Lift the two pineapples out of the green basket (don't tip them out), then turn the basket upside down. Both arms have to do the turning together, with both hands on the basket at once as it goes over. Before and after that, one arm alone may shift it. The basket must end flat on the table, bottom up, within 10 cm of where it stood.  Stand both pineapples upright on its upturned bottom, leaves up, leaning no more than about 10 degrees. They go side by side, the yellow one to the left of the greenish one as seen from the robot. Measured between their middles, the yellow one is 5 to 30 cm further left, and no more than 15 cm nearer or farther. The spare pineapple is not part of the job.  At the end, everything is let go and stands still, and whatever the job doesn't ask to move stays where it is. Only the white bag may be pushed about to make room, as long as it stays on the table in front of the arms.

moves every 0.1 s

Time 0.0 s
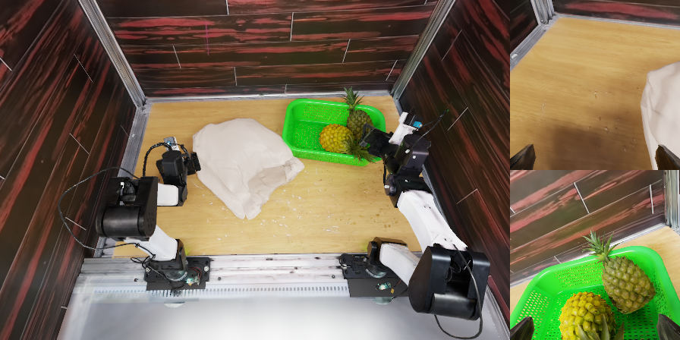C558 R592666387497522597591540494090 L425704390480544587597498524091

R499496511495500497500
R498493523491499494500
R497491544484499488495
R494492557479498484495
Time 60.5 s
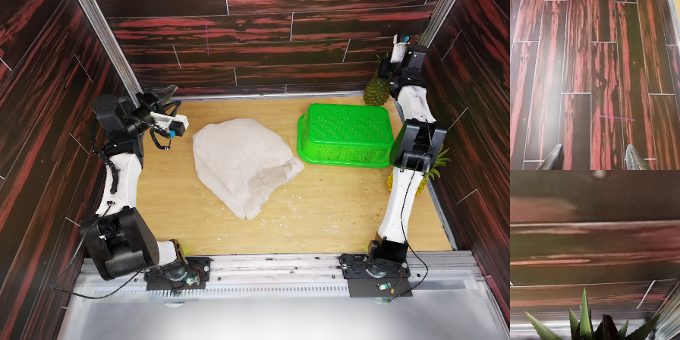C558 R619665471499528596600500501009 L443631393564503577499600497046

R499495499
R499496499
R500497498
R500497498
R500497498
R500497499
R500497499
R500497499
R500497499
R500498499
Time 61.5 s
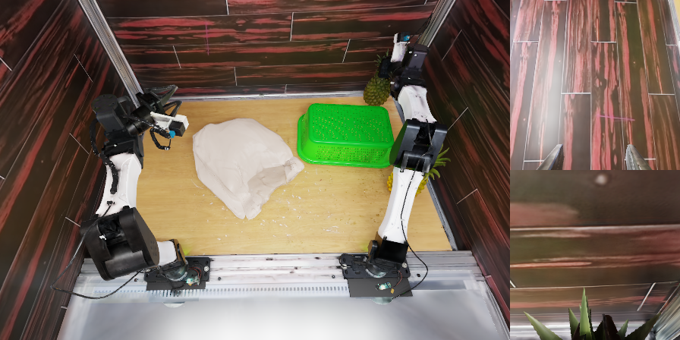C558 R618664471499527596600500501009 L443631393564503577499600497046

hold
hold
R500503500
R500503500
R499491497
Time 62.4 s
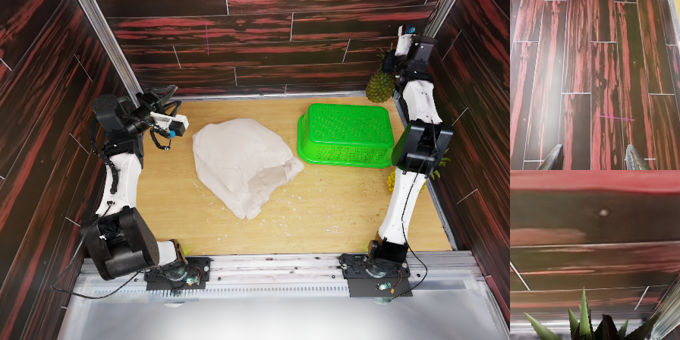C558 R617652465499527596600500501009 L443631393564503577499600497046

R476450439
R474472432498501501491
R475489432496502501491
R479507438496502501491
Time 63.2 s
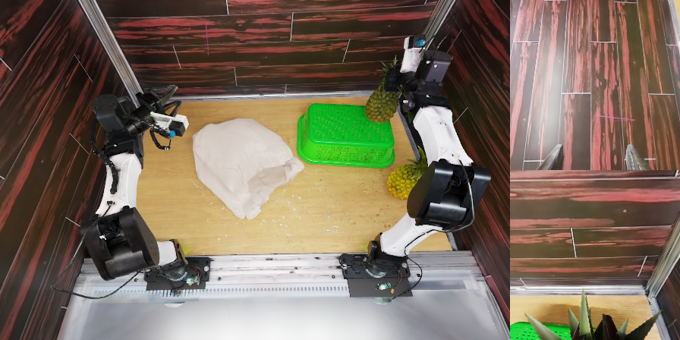C558 R603639426498528596600501502009 L443631393564503577499600497046

R503536507
R503527508
R502521508
R502516508
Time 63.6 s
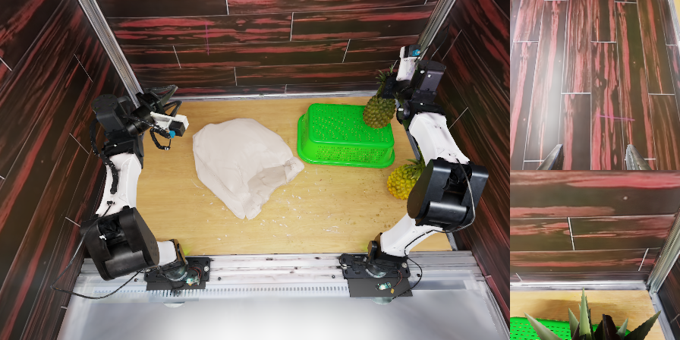C558 R603646426498528596600501502009 L443631393564503577499600497046

R502515507
R502514507500501500540
R502515506499501500540
R502517506498501500540
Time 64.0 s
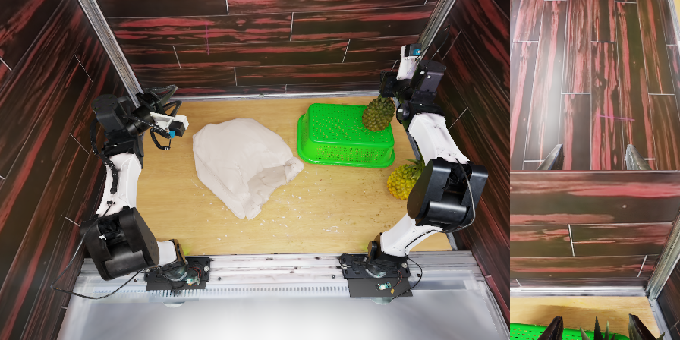C558 R603644427498524597600500502050 L443631393564503577499600497046

R502522505496501501540
R502523504495501501536
R502521504495501501517
R501517504496501501500
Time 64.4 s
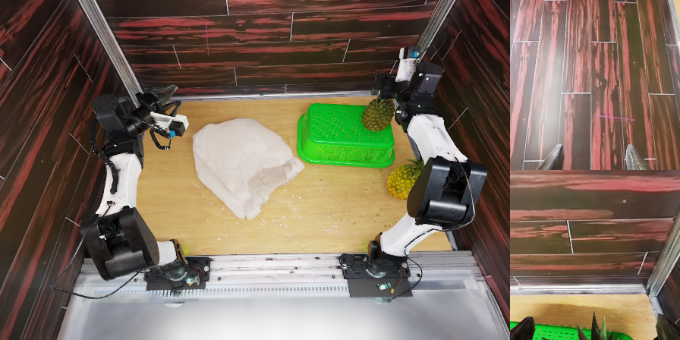C558 R603647427499526597600500501089 L443631393564503577499600497046

R501512503497501500500
R500506501
hold
hold
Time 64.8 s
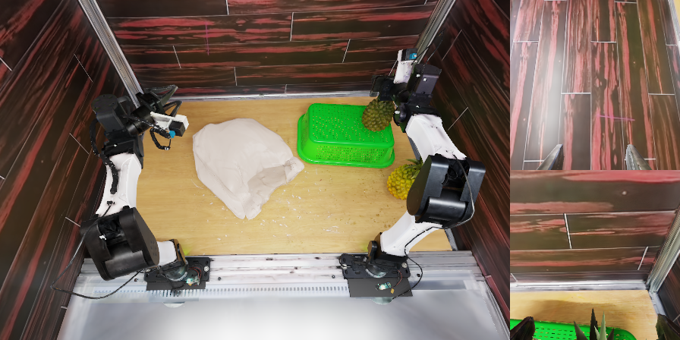C558 R604649428500527596600501500089 L443631393564503577499600497046

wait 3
R499495487
R499489475
R498482454499505501500
R496470438500510501500
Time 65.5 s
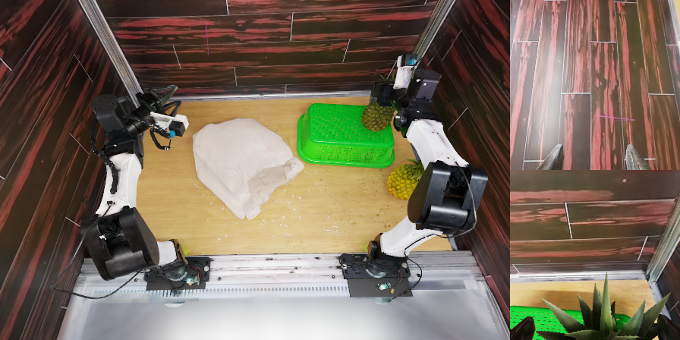C558 R603650420501531595600501498089 L443631393564503577499600497046

R496473430499522501500
R496486430497531502500
R500506431493537503500
R509519430491542504500
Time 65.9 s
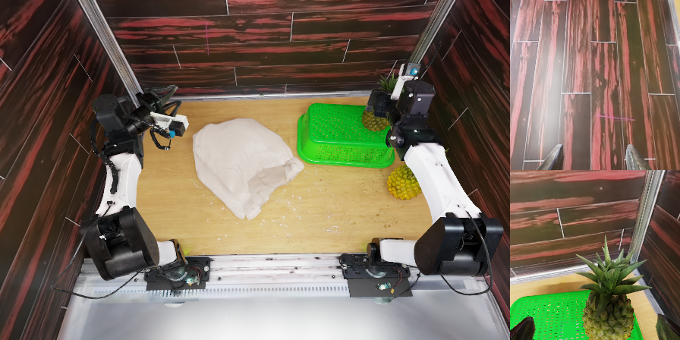C558 R596643400522531593597502476089 L443631393564503577499600497046

R516524424491545503500
R518522417493546501500
R523523412496544499500
R527524410498542497500
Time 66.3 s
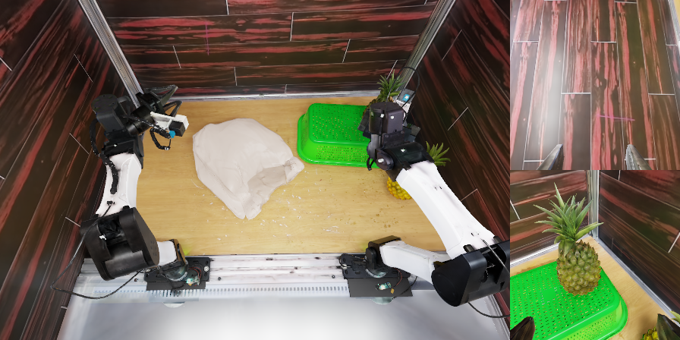C558 R594649382547537580586502448089 L443631393564503577499600497046

R534526419500541494500
R537525430502539492500
R542526450503539490500
R542526465504538489500
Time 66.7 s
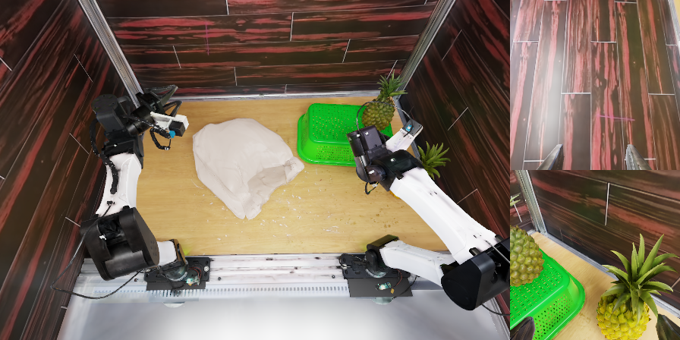C558 R602660362576535555559499419089 L443631393564503577499600497046

R540520479505531490500
R539514486505525491500
R529501488506515493500
R516493493505509495500
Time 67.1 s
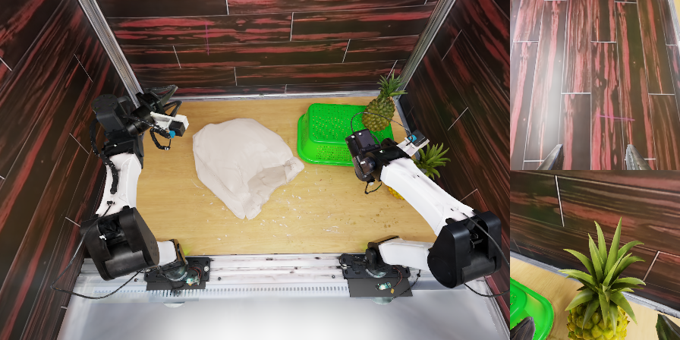C558 R611667359588530537539497408089 L443631393564503577499600497046

R508492496503504495500
R506492495501503496500
R506492495500503496500
R506493494499503496500
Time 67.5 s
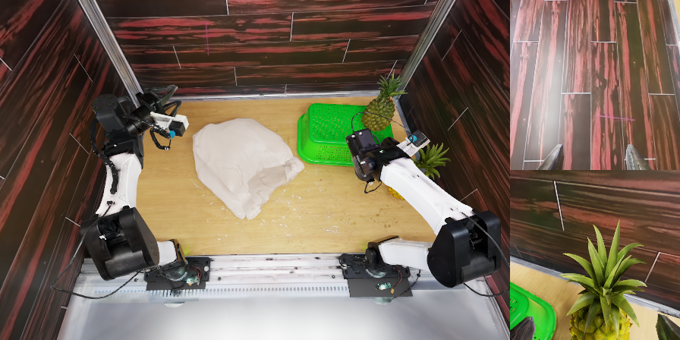C558 R612667359589528536538500407089 L443631393564503577499600497046

R506494494499502496500
R504495496499501497500
R502496497
R501498498
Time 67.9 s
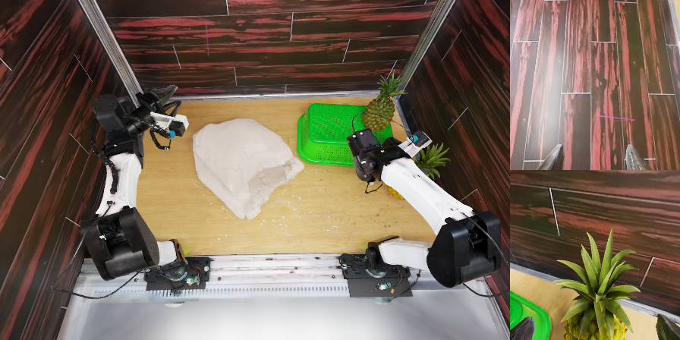C558 R613665358590526535536499407089 L443631393564503577499600497046

R500499498
hold
hold
hold
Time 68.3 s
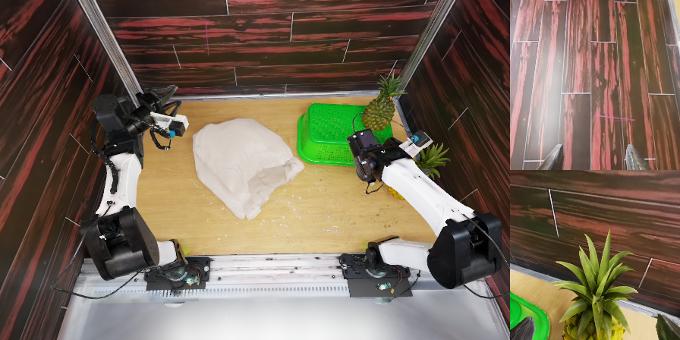C558 R613665358590526535536498407089 L443631393564503577499600497046

hold
R512504504
R524508508
R534511514
R533510525502497502500
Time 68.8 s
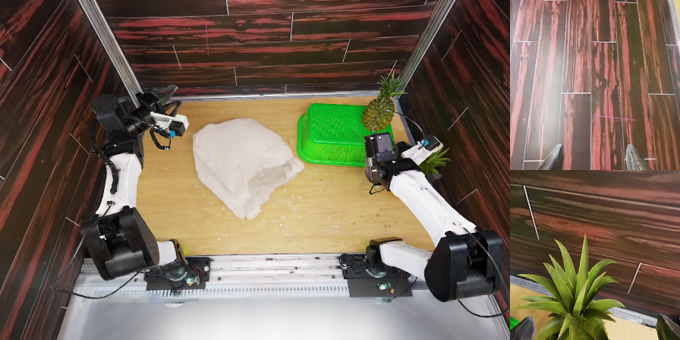C558 R623668355593525528530495405089 L443631393564503577499600497046

R528508532503494502500
R524506534504492502500
R513502529504491502460
R504500525505491502460
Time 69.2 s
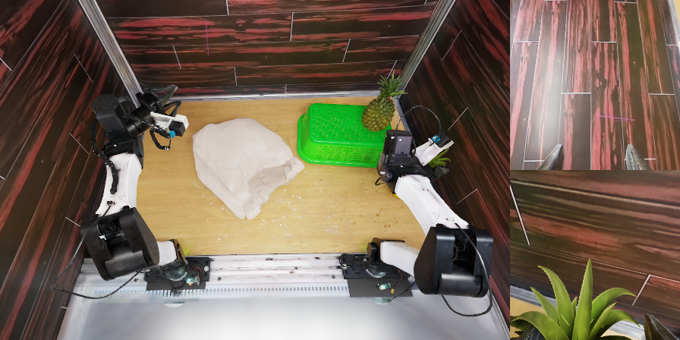C558 R631670360593526528530494405060 L443631393564503577499600497046

R497499520505492502460
R497501515504494502460
R497503512503495502460
R497503511503496502479
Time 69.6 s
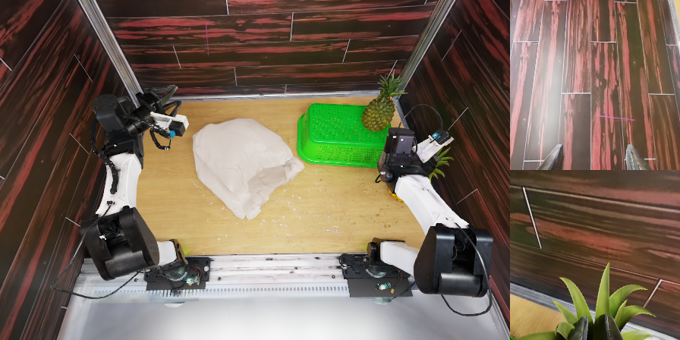C558 R631670362592525532534496406011 L443631393564503577499600497046

R498503508502497502489
R498503506502498502490
R499503505502498502490
R499502504502498502490
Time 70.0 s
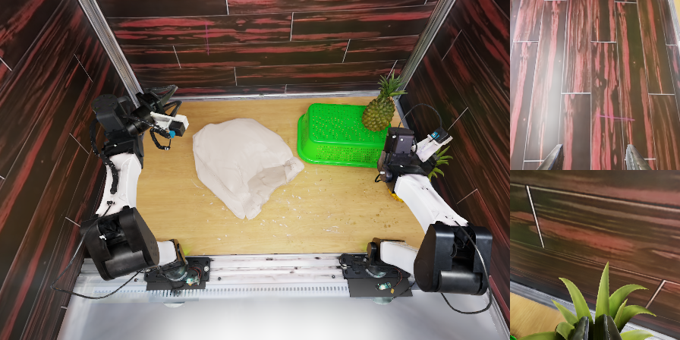C558 R631670363591525532535496406010 L443631393564503577499600497046

R499489503502499502490
R499475503
R498461502
R499450501
